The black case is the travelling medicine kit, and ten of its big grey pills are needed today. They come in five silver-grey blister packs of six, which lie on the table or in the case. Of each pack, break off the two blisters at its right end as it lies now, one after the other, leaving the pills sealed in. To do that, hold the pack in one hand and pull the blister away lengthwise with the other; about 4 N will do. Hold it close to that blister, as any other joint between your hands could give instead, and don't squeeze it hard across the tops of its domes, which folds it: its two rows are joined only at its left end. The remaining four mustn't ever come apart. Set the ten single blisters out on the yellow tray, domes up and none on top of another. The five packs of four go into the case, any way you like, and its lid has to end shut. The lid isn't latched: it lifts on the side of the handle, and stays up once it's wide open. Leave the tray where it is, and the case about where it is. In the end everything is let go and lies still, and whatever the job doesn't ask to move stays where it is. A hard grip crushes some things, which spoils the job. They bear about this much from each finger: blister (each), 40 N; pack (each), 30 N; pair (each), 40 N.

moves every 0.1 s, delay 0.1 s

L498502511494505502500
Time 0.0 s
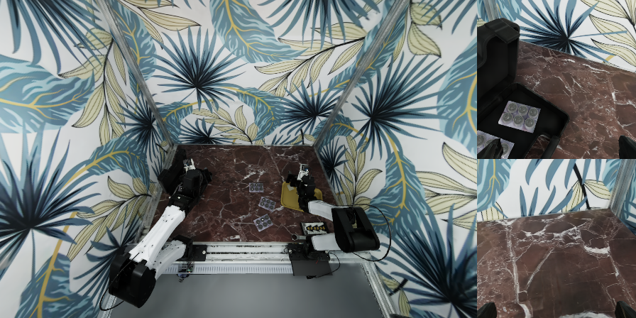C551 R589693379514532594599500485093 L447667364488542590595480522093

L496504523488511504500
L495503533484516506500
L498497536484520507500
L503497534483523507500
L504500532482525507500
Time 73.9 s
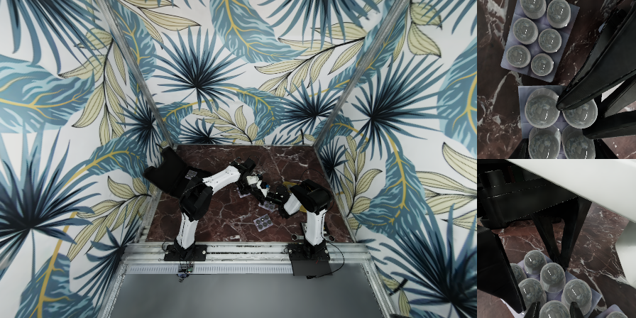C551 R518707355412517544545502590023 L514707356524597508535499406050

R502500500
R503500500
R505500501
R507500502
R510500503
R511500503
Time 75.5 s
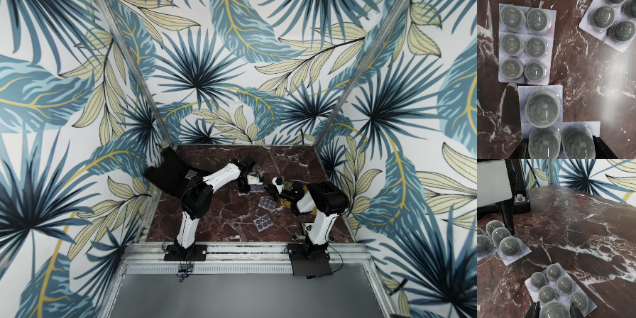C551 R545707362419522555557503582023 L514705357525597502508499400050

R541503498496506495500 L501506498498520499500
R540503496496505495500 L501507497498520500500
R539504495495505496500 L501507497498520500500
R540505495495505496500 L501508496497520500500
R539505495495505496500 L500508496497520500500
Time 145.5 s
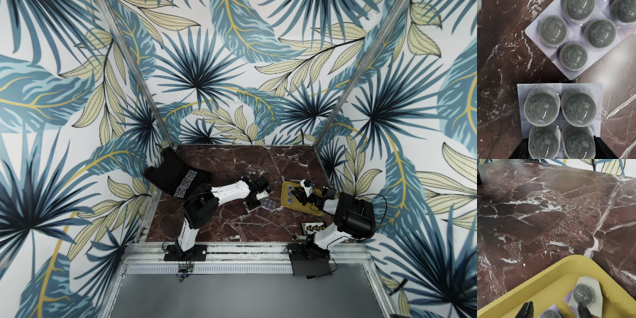C551 R583710358434537566573508568034 L522713339518598509543500410050

R459490499508494501500 L489478531502507495500
R470491500507497500500 L491481526502506495500
R473491503507498500500 L489485527501506496500
R472491504507499500500 L489488527500506497500
R462493501507497501500 L488488532500507496500
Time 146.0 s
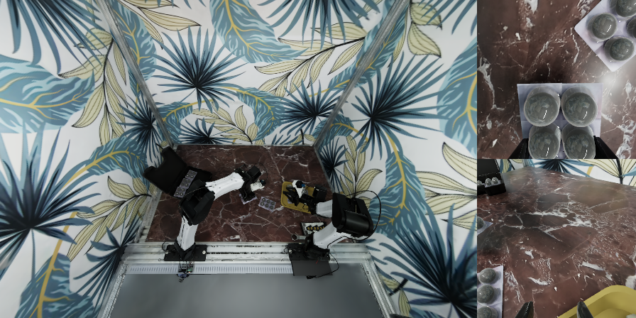C551 R565708355425531558563507578034 L516708351521597509539500408050

R472496501505499501500 L490492526500506497500
R474494504506500501500 L495496513500505498500
R471492505507499501500 L502496502499505498500
R462493502508497502500 L507496498499505498500
R472494502507500501500 L507495499499504497500
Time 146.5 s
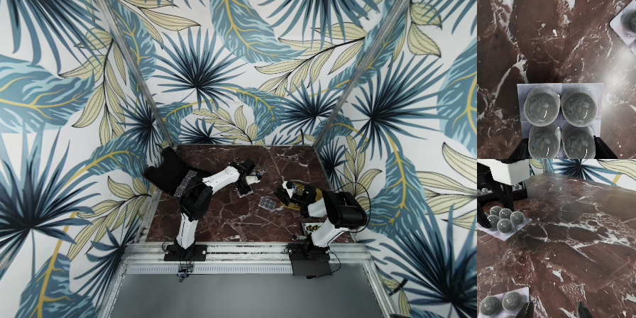C551 R551708353418527551555507583034 L512708357521597509538500408050

R474493503507501502500 L508495499500503497500
R471490504508501502500 L508495500500503497500
R465491503508499503500 L507495500500503497500
R472491505507500502500 L505496501
R478488509508502503500 L502499500
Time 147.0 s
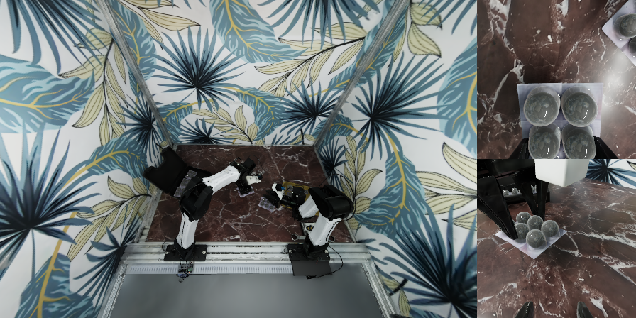C551 R537710350414525544547508588034 L514707357524597508536499407050

R481487510509502503500
R481489508508502503500
R484490507507502502500
R487489508507503502500
R490490508506503502500
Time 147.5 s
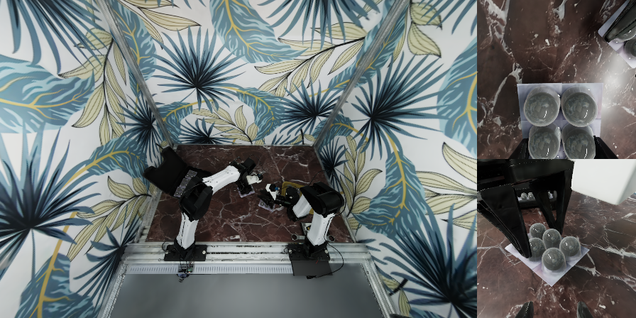C551 R529708350411521542544505590034 L514707357524597507535498406050

R491492508505503502500
R492493507505503502500
R492492506505502502500
R492492506505502502500
R494492507505503501500
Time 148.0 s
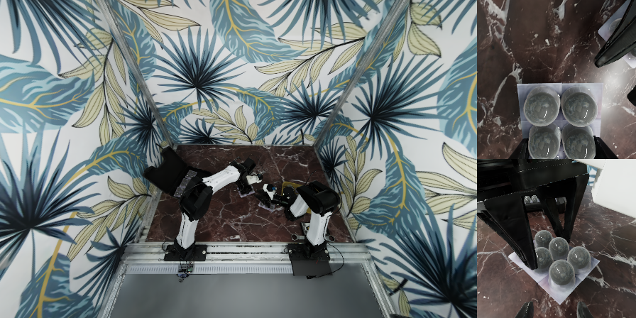C551 R526708350410519540542505591034 L514707357524597507535498406050

R497493507505504501500
R499493507505504501500
R500493506504504501500
R500493506504504501500
R500493506504504501500
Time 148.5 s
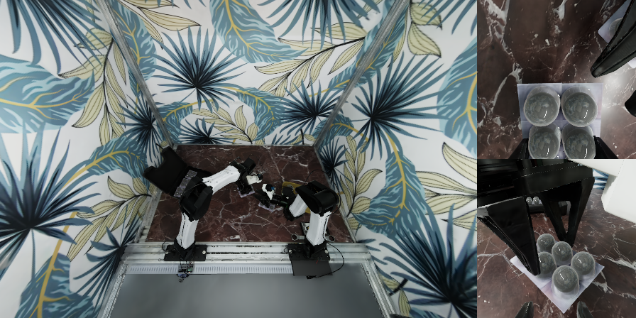C551 R525708350411519541542504591034 L514707357524597507535498406050

R501494505504503501500
R501495504503502501500
R501497502
hold
hold
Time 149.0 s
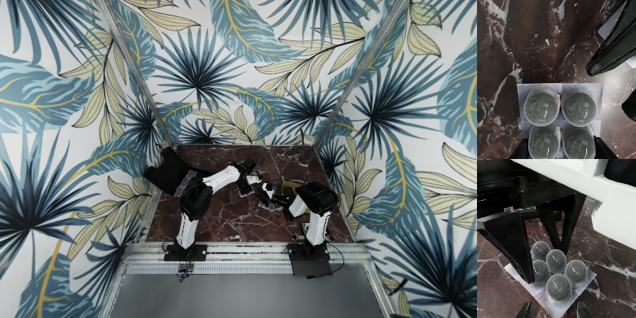C551 R525706352411516544544501590034 L514707357524597507535498406050

hold
R500502499
R500502499
hold
hold
hold
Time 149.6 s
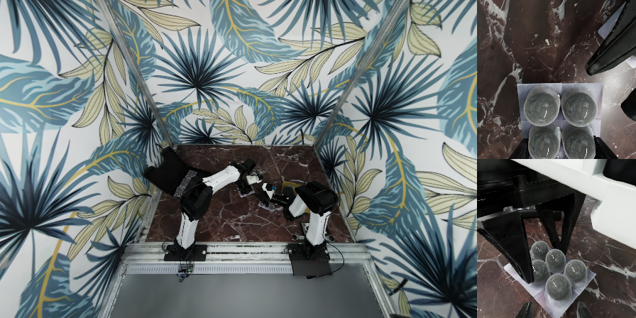C551 R525706352411516544544502590034 L514707357524597507535498406050

R496499503
R493497506
R492497506
R491499506
R492502505
R491503505
R491504505
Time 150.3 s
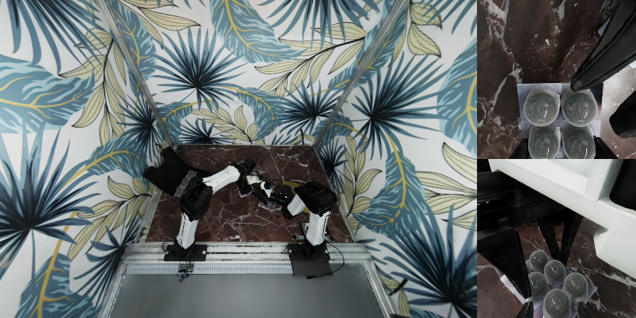C551 R522705354411515543544500590034 L514707357524597507535498406050

R492507505
R492508505
R495507504
R497504502
R499501501
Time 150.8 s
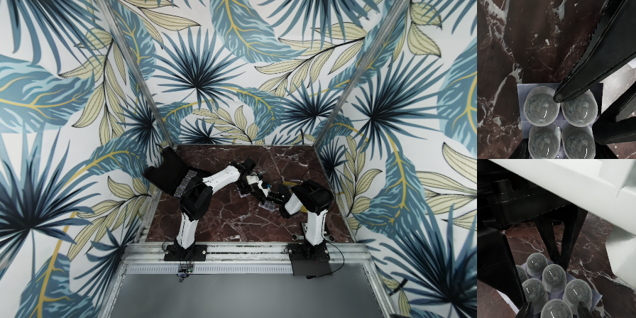C551 R519706355411516543544501590034 L514707357524597507535498406050

R499501501
R499501501
R499501501
hold
hold
hold
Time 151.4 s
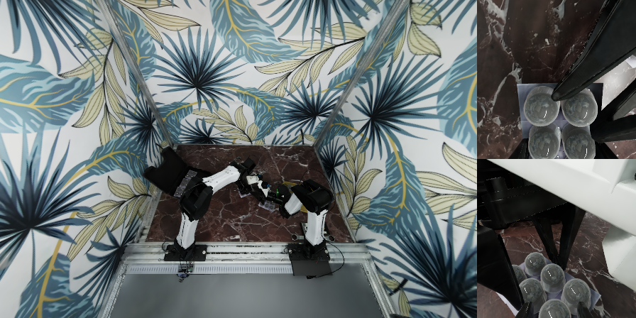C551 R519707355411517543544502590034 L514707356524597507535498406050

hold
hold
hold
hold
R499499500500500500495
R499499500500500500495
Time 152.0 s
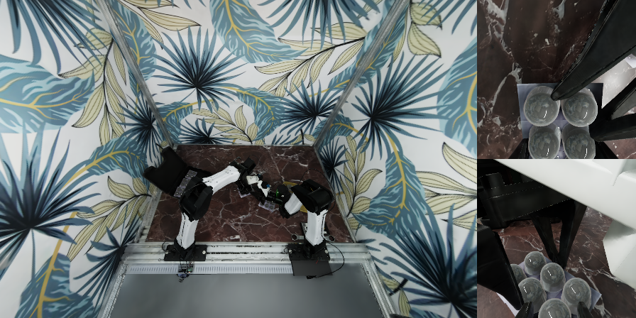C551 R519707355411517543544502590033 L514707356524597507535498406050

R500499500500500500494
R500498501501500500494
R500498500501500500494
R500498500501500500494
R500498500500500500494
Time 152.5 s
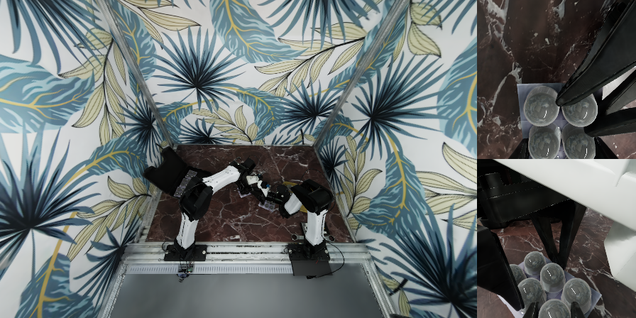C551 R519707355412517544544502590023 L514707356524597507535498406050

R500498500501500500494
R500499500500500500495
R500498500501500500495
R500498500501500500507
hold
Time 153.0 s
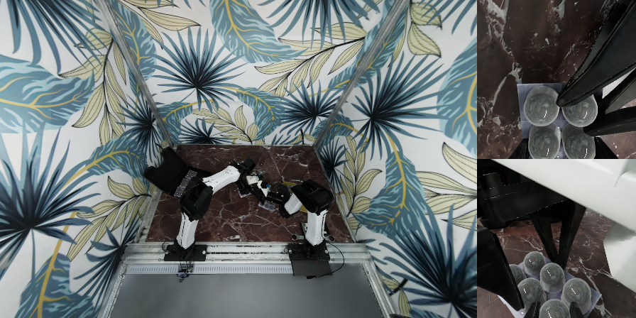C551 R519707356412518544545502589023 L514707357524597507535498406050

R502499500
R504499501
R506499502
R508499503
R510499503
R512499503
R515499504 L498500499
R517500505 L497500498
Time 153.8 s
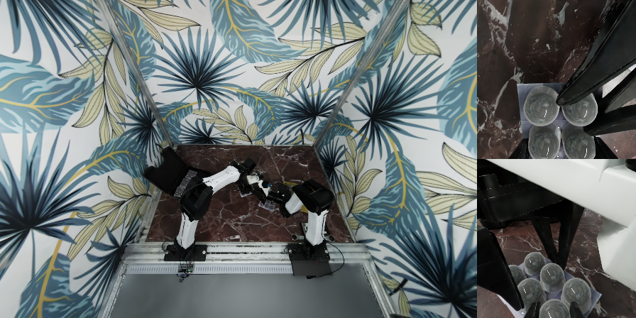C551 R521707356411517543544502590023 L515706357527596509535499406050

R529501505500501499500 L496501498499507502500
R540502506499503498500 L495501497499515503500
R550503502498506496500 L493501497499519504500
R548504494498506496500 L499499499499521501500
R542507485496504495500 L504495502501521498500
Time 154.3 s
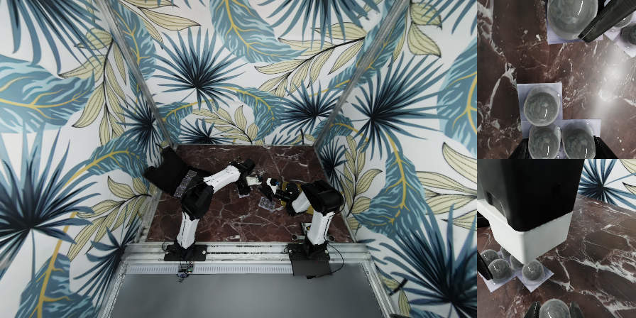C551 R536705359415518550551502586023 L512708355522598503522498402050

R541509483495504495500 L507493503501520496500
R542510483494504495500 L507493503501520496500
R543510482494504495500 L508493502500519496500
R530512483494502496500 L507494502500515496500
R528513481493502496500 L507494501500515495500
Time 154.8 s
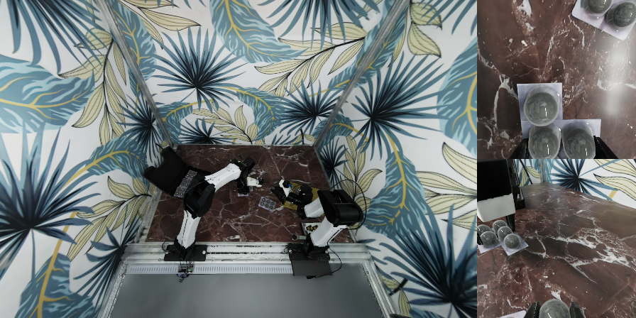C551 R554704357423524559561500579023 L513708356522598499501499400050

R531514480492502496500 L506494501499516495500
R539513479492504496500 L507494502499518495500
R529512482493502497500 L508494502500514496500
R526515478491501498500 L507494501500515496500
R528517476490501498500 L506494499499516496500
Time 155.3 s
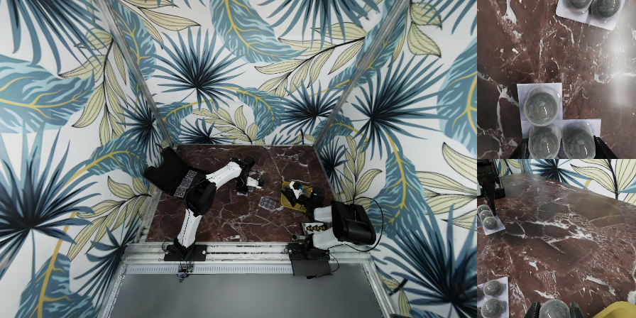C551 R567705354430531565568499574023 L512708356522597495484498401050

R537514477491504498500 L507494500499518495500
R525510480493501499500 L507494500499514495500
R523510481493500500500 L506495500499515496500
R525510481493501500500 L506494500499516496500
R531508481494503500500 L506494500498518496500
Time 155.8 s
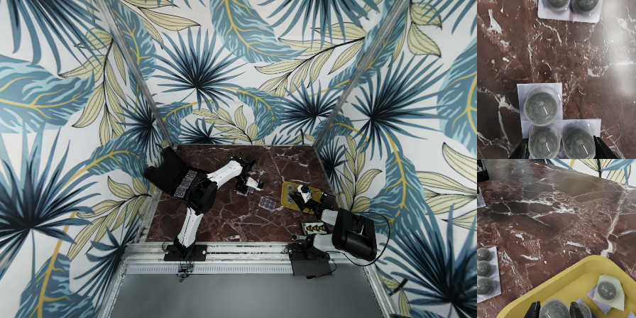C551 R582708349440539569575499566023 L513708357521597491467498406050

R518505484496500501500 L505495499498514496500
R509510485497498502500 L504495498498515496500
R504515486497498503500 L504496497498516496500
R507517489497499504500 L505495498498517496500
R503516492498499504500 L505495498498516496500
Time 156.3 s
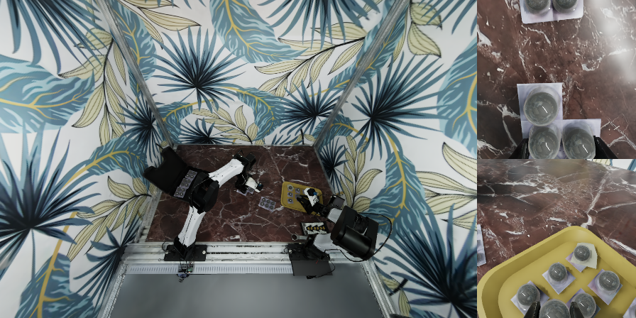C551 R591713345445545570578499562023 L513708357519597487451498413050

R499512495500498504500 L504495498498514496500
R497510497501498504500 L504495497497512496500
R497509497502498504500 L504495498497510496500
R496510496501498505500 L504496498497509496500
R495510495501498505500 L504496497497508496500
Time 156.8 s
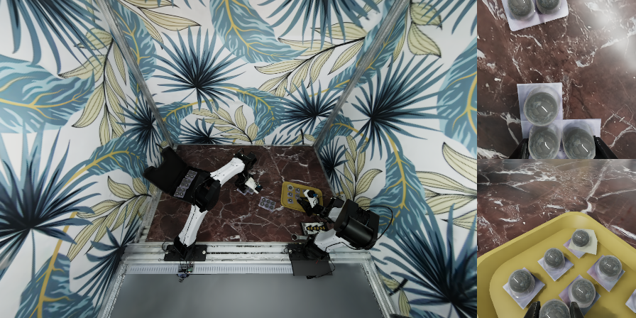C551 R592717345445546570578499563023 L513708357517597484439497421050

R495510495501499505500 L504496497497508497500
R495506494501499505500 L505495497498514496500
R495503495501499505500 L505495498498520496500
R495501495500499506500 L504496497497517497500
R494501494500499506500 L503497496497511497500
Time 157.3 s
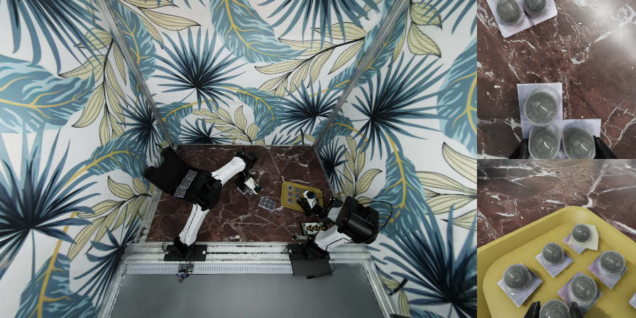C551 R592719346445545570578497563023 L513707358515597481428498431050

R494502494499499506500 L502497493497506498500
R494502494499499506500 L502496494497503498500
R494502494499499506500 L502496494497502498500
R495501495500499504500 L503496495497502498500
R497500497 L503496496498501497500
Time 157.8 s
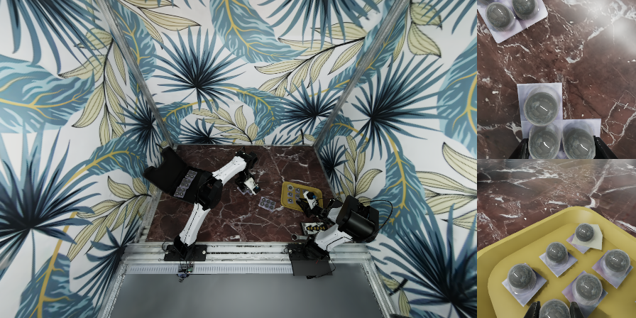C551 R591719344442543569577501563023 L512707357514597479424497435050

L504497498498500497500
L503499498
hold
hold
hold
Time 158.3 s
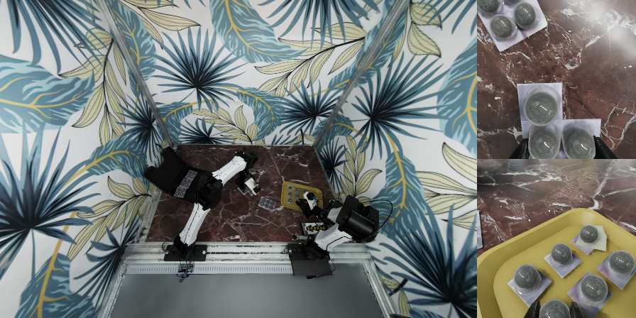C551 R590719344442542569577501564023 L514707356516596477424497435050

hold
hold
R500500500499500500514
R501500500499500500511
R501500501500500500507
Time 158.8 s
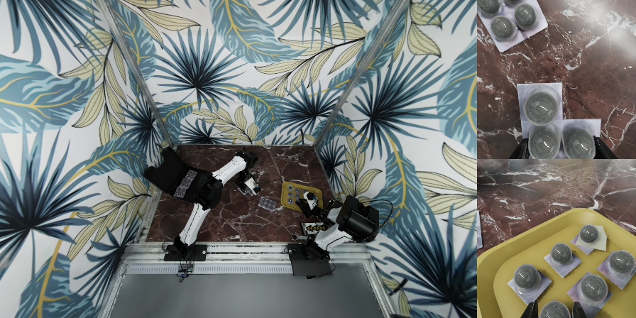C551 R590719344441542569577501564034 L514707356516596477424497435050

hold
R501499502
R501499502
R499485502
R497472502500499500500
R484466503501494501500
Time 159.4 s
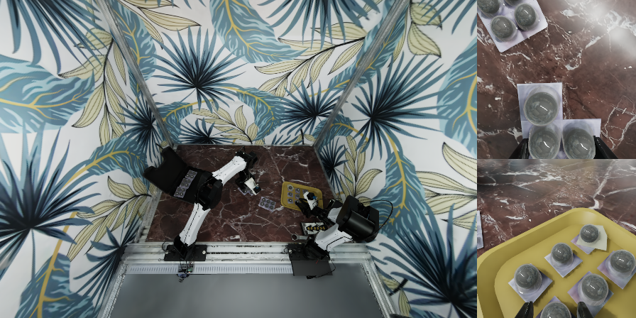C551 R591714345442542570577498564034 L514707356516596477424497435050

R471471503500489504500
R455486501498485508500
R450493500497483510500
R456494502499485509500
R457494504501485508500
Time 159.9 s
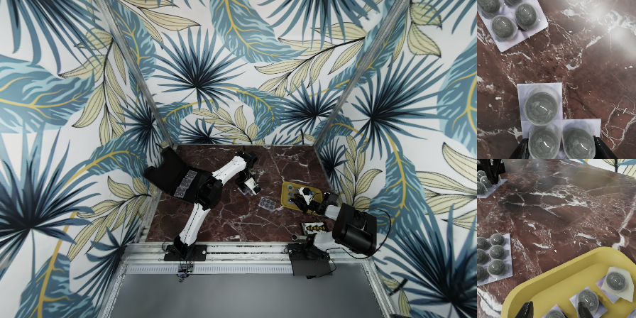C551 R575709346426537556561503579034 L514707356517596477424498435050

R457493506502485508500
R459492507503485507500
R459491508504485507500
R458489510505484507500
R460487511506485507500
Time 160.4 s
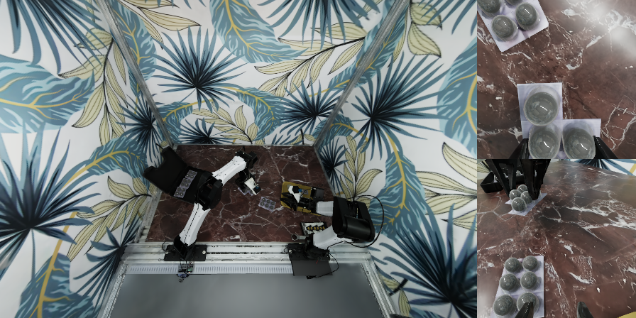C551 R560709346414531540544507590034 L514707356517596477424498435050

R459486511506485507500
R458487511506484507500
R459487510506485507500
R458488509506485507500
R457488507505485507500
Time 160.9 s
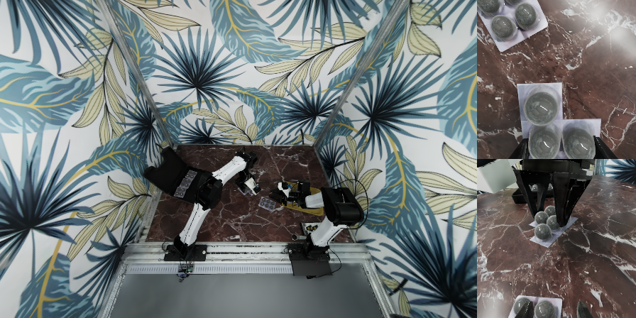C551 R544707349405523522523506597034 L514707356516596477424497435050

R459489507505486506500
R461490507504490505500
R465493505503494504500
R468495504502496503500
R476495506503499502500
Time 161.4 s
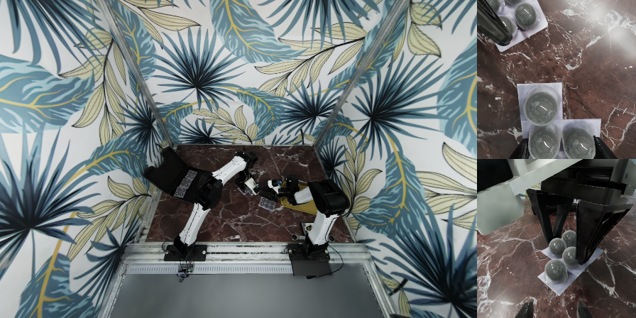C551 R529706350402517506507505600034 L514707356516596477424497435050

R481495508503501501500
R483497509503503500500
R483499508502503500500
R485500507502503500500
R487500507502504500500
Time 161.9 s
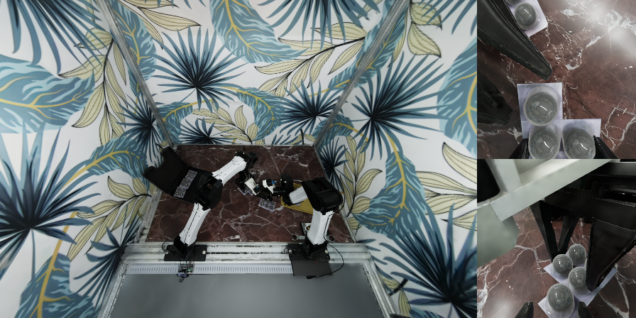C551 R523706350401516504505505600034 L514707356516596477424497435050

R488500508502504500500
R488500508503504499500
R488501508503503499500
R490500507503503500500
R493500506502503500500
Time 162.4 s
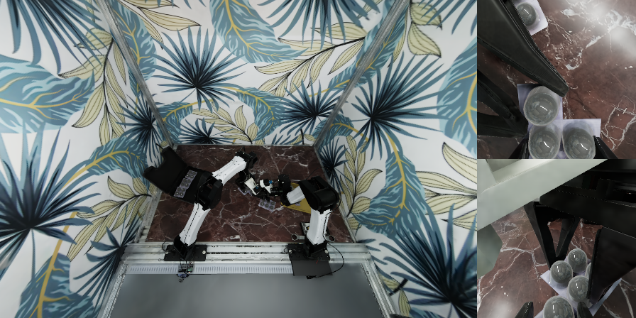C551 R520706351401516504505504600034 L514707356516596477424497435050

R495500505502504500500
R496498505502503500500
R496499504502503500500
R496499504502503500500
R497499503
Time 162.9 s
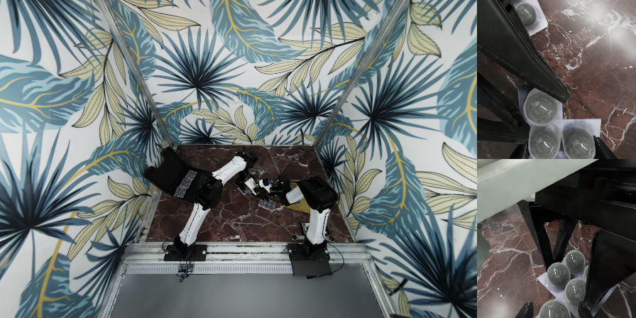C551 R520706352401516506506503600034 L514707356516596477424497435050

R498500502
hold
hold
hold
hold
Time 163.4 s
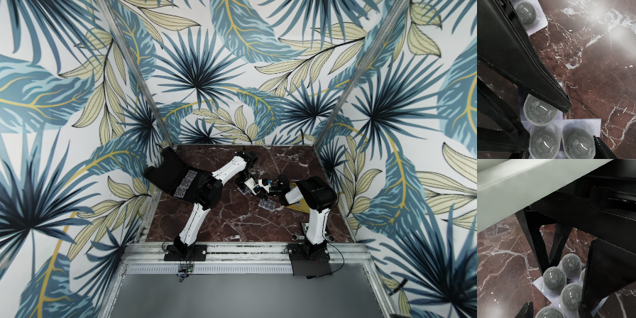C551 R519706353402516508508502600034 L513707357516596477424498435050

R501501499
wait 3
R501501499499499500495
R501500499499499500495
R500500499499500500494
R500500499499500500494
R500500499499500500494
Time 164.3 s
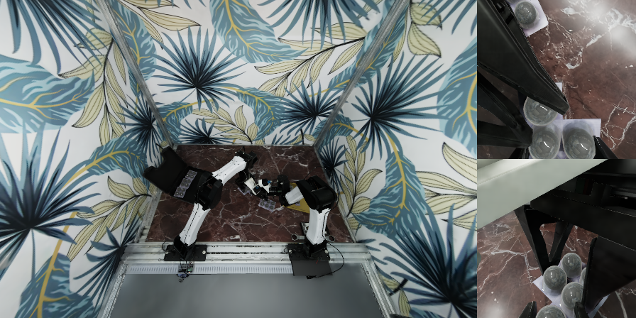C551 R519706352402516508508502600027 L514707357516596478424498435050

R500500500500499500494
R500500500500500500494
R500500501500500500494
R500500501500500500495
R500500501500500500495
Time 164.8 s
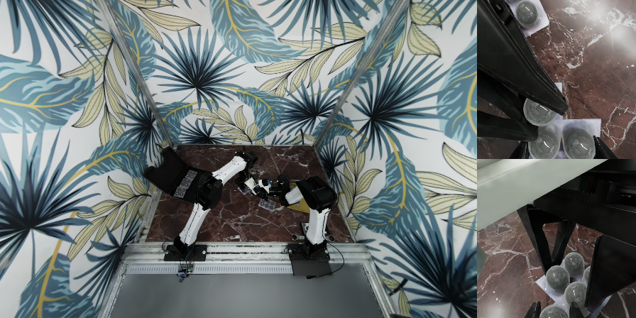C551 R519706352402516507508502600023 L514707357516596478424498435050

R500500501500500500507
hold
R502500499
R503500498
R504500496
R505500493
R506500491
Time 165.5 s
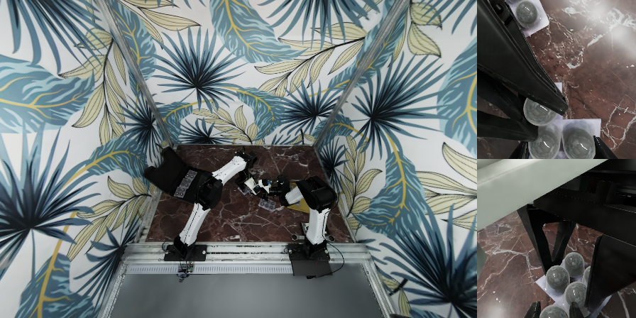C551 R519706352402516507508502600023 L514707357516596477424498435050

R508499489
R510499487 L499499501
R513499485 L498499503
R521500485499502499500 L482498509502497502500
R529500487499504498500 L468497515502494502500
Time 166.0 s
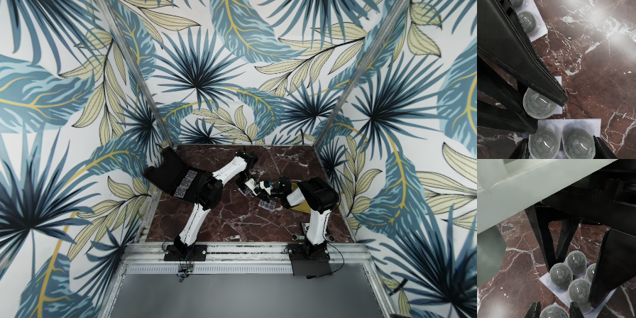C551 R523708348402517508509505599023 L513707356517596476424497435050

R533495491502506498500 L458495517503492501500
R523491495504504500500 L471492515504495500500
R527493496504505499500 L475489515506497498500
R533495498502508498500 L476490516506497498500
R543495500502511497500 L469492515505496499500
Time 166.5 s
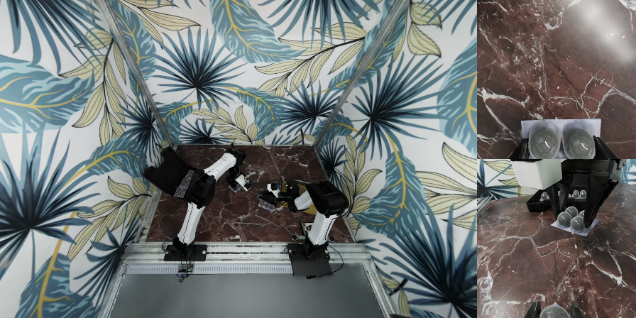C551 R535708347404521519521508598023 L498706360516596476432493427050

R532494499503508498500 L475493515505496499500
R531497497502507497500 L473493516505496499500
R534499496500508497500 L473493516505496499500
R542498497500510496500 L468493516505496499500
R532498496500507497500 L474493514505497499500
